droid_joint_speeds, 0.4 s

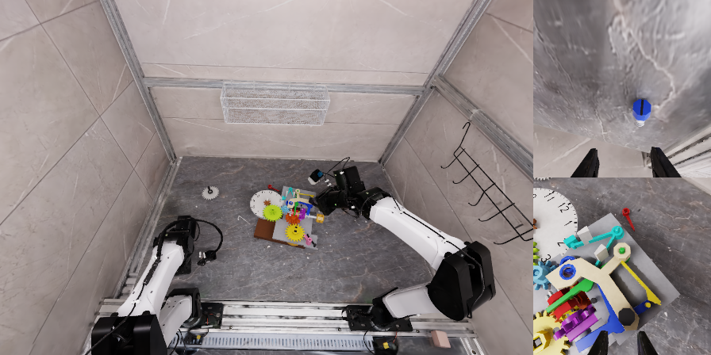R joints 25 84 65 -32 -10 -14, 347 -114 186, 49 42 -76, 66 -75 1, 24. L joints 4 56 30 -59 -21 81, 142 375 70, 7 36 -93, -97 -21 -16, 41. Camera -119 83 849, 65 -1 -76, 1 -100 3

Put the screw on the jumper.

[-0.03, -0.17, -0.33, 0.42, -0.08, 0.04, 0.75, 0.00, 0.00, 0.00, 0.00, -0.01, 0.00, 0.55]
